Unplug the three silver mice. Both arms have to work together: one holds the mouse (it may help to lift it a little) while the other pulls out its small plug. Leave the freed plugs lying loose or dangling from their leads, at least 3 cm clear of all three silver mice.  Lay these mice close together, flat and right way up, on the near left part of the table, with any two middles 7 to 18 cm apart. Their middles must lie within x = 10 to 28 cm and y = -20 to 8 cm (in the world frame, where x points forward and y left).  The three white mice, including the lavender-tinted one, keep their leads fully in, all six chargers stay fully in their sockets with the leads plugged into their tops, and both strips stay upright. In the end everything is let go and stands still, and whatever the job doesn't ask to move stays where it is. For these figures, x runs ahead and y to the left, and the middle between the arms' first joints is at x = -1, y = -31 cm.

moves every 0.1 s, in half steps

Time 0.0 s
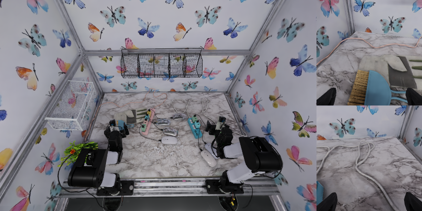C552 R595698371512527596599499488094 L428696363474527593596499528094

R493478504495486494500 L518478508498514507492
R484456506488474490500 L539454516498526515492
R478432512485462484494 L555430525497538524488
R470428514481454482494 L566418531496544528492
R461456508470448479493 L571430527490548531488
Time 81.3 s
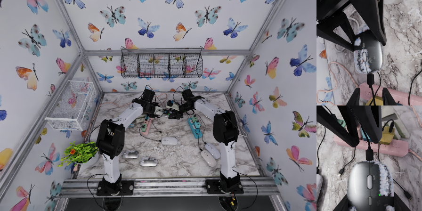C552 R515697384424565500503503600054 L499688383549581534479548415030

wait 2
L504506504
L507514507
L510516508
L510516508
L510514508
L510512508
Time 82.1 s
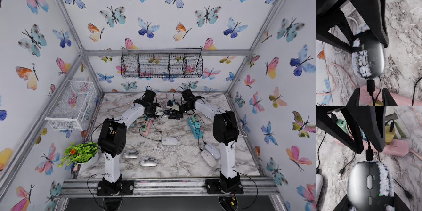C552 R515697384424565500503503600054 L500691384549581534478548415030

L510512508
L510510508
L507506505
L504502504
L503498503
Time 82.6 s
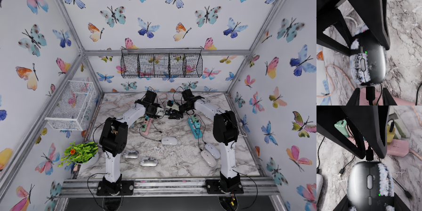C552 R515697384424565500503503600054 L501693385549581534478548415030

hold
hold
hold
L501498501500500500471
L501498501500500500471
L501498501500500500489
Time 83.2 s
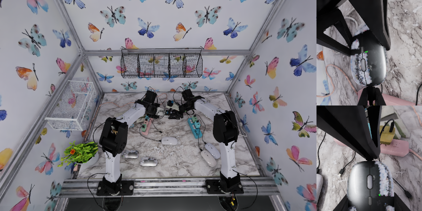C552 R515697384424565500503503600054 L501693385549581534479548415009

L501498501500500500492
L501498501500500500492
L501498501500500500492
R508504500 L493494501
R517504501 L486488502
R524506500 L479484500
R531508499 L473480500
R536510497 L470478497
R538512498 L463478498
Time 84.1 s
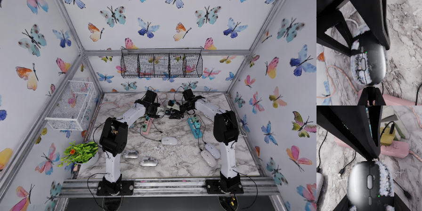C552 R516696384423564500501502600054 L502693385550580533478549415009

R541514498 L459476497
R547516498499504496490 L453474499
R551516500499504493490 L449472500
R555516501499506493490 L443470503503496506492
R555516504500506492490 L443468506503496506492
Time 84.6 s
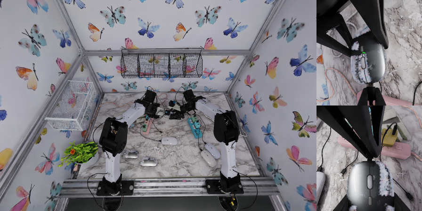C552 R517697383422562498500503600054 L501693384552580530478547415009

R552516504499508490490 L443470506504494507492
R538508500500506492490 L457470504505496506492
R513506488500500494490 L483464499507500502492
R501504480500498494490 L492462497508502500492
R498504480500498494490 L493460498510502499492
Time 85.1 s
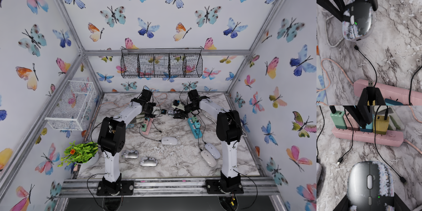C552 R524698385423564501504503600054 L495693385548582531479545413009

R498502486 L494462500509502498492
R499500493 L497470500507502499492
R503502497 L500486500
R504504502 L501496501
R504504502
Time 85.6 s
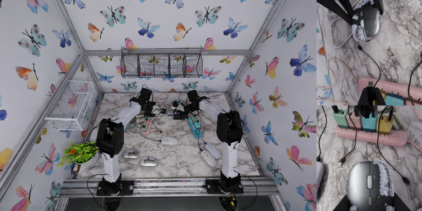C552 R524698384424565501503502600054 L495689385548581533478547415009

L501498504
L503498503
hold
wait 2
R512502475497500494490
R525502450498500489490
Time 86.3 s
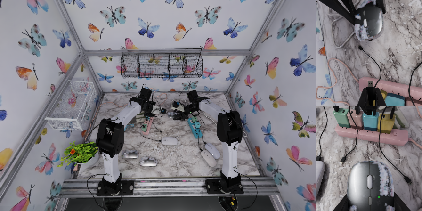C552 R524699381425567500503504600054 L495689385548581533478548415009

R536498429499500484490
R540490425504500483490
R529490455505500487490
R522498453503500486490
R518508443502502485490
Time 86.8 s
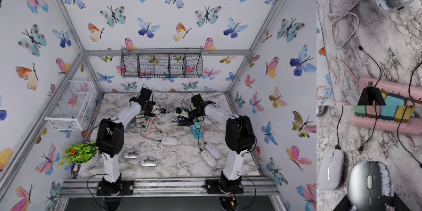C552 R531698368431573500504503600054 L495689385548581533478548415009

R515514451499502487490
R504506448501502489490 L507510502499492511492
R495502447503502489490 L513520499499484525492
R496508455500504492490 L510520499497484524492
R487506450502504490490 L513538494494480532492
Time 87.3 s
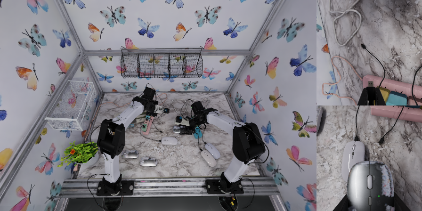C552 R532699354437578499502504600054 L497687385541583538478549416009

R482508451503506492490 L505558493490474539492
R488510463502506493490 L497556497490478534492
R482508457502506493490 L495572491488478535492
R478508455503506492490 L486584491488474541492
R485510465502508493490 L485574495489478532492
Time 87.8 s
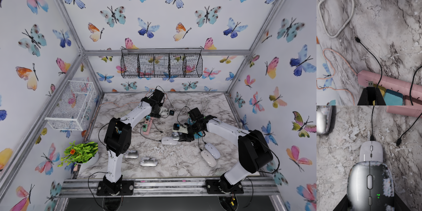C552 R529701342442581499502503600054 L500693386520589540478544413009

R478508458502506493490 L483590491490480531492
R476508459503508492490 L474602489490482528492
R482510468502508493490 L475590490492484524492
R466508466500508492490 L477602486489486524492
R453510469502510490490 L478604485489488524492
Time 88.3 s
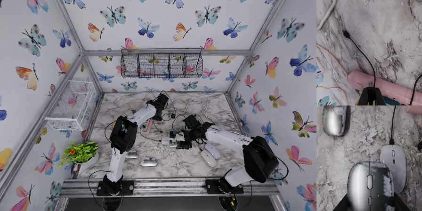C552 R524702331446584498501503600054 L498703387508591541480542411009

R433516477502510490490 L480588483489490518522
R420516484502510493490 L481572482489492515522
R413516511502512496490 L482556481490494512517
R404514534503514497490 L485548481490496509500
R426504540506512500490 L485550478488496511500
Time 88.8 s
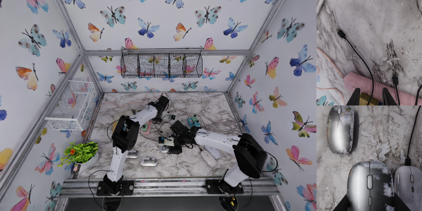C552 R510705326451587497501504600054 L498707387504591542481542411030

R430502536506510500490 L484520474488498505500
R433504531504510499490 L487488471489502502500
R431506531503508500490 L490464474490504498500
R431512522501506499490 L490432477495506494500
R435512524501506499490 L491398481499508487500
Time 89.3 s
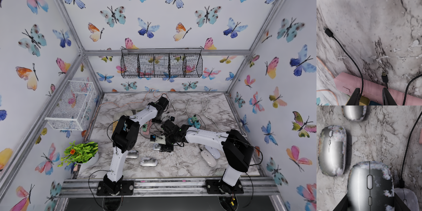C552 R499706329451587499503502600054 L496707383503593536480536409030

R431512525501506499490 L492372483504510483500
R448512520501506499490 L492392488503508486500
R448516517502506496490 L471408486501512480500
R445518517500506494490 L454424479498516477500
R442518520502506496490 L450438478495518477500
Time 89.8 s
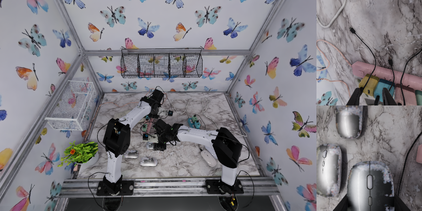C552 R488706331452587500503501600054 L493690383515591539481541411030

R447524519500506497490 L440438476499520472500
R454528515499506496490 L442444475500526467500
R457528515499506496490 L446456473500526467500
R463532512500506497490 L450452481503526468500
R471532510 L464452481506528468500
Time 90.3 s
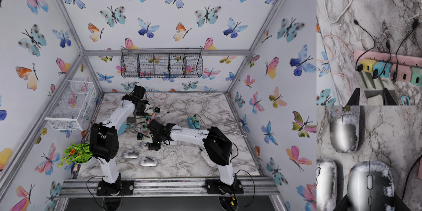C552 R481709332453588500504502600054 L478683382533587536482544412030

R477532510 L471456480506528471500
R475530514 L476458479505524473500
R474522516 L487464480505520479500
R471524516 L500474476502516485500
R471526516 L508480476501514489500
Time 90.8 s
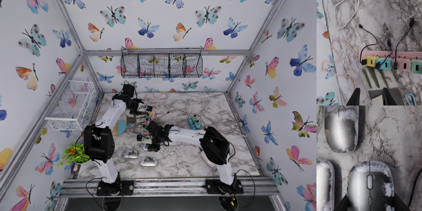C552 R481713332455589499505503600054 L473679382546582535480548415030

R471528516 L507482478500510492500
R474528516 L504484480500508494500
R478530515 L501486480499506496500
R480530513 L501486483
R481534512 L499492487
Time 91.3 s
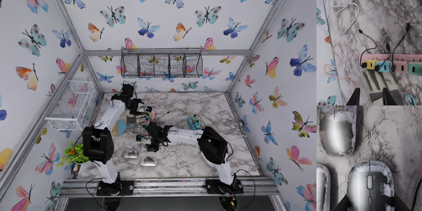C552 R479715333453588500505502600054 L474677380549580534478549416030

R485534511503502500517 L499498493
R488532508501502499517 L497504497
R490530507500502497513 L499504501
R491530505
R491528505
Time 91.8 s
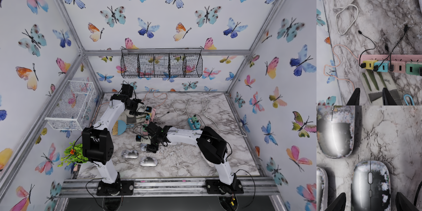C552 R479716333453588500505502600070 L474676379550580533478549416030

R491528505
R491520505
R491508508
R491494508
R494496505
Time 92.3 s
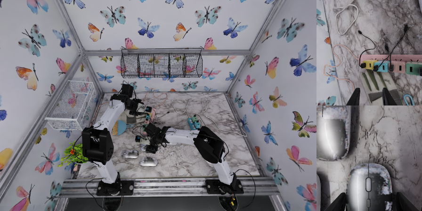C552 R478719334454589501505502600070 L474676379550580533478549416030

hold
hold
R506472500
R508442500
R527412500
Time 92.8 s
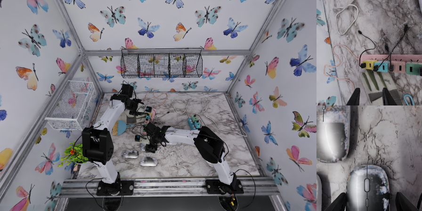C552 R477717334454589501506502600070 L474676379550580533478549416030

R547390498
R571380495
R586382500
R594406499
R597436488496496496500
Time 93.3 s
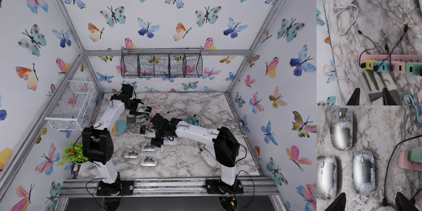C552 R487697337452587505508499600070 L474676379549580533478549415030

R570470479493494495500
R548488475493494495500
R527496476492494497500
R521496478493494498500
R518492481494494500500
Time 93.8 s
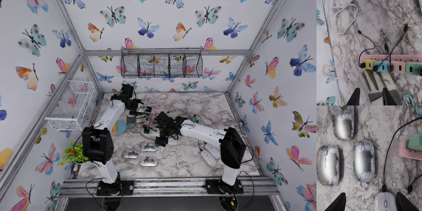C552 R492695336454589504507500600070 L474677379549581533478548415030

R518492484496494501500
R515490487
R510488493
R503492497
hold
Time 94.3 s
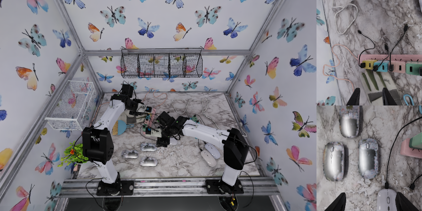C552 R494693334453588501505501600070 L474677379549581533478548415030

R501504499
R501504499
hold
hold
hold
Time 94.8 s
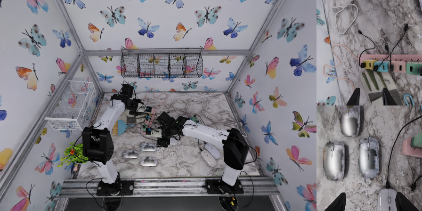C552 R495694334453588501505502600070 L474677379549580533478548415030

hold
hold
hold
hold
hold
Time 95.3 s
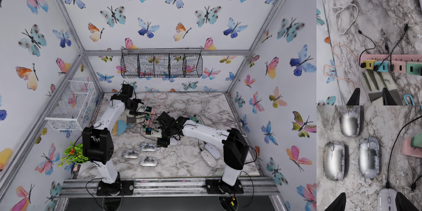C552 R495694334453588501505502600070 L474677379549580533478549415030

hold
hold
hold
hold
hold
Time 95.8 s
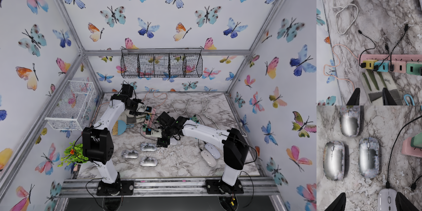C552 R495694333453588501505502600070 L474677379549580533478549416030

done
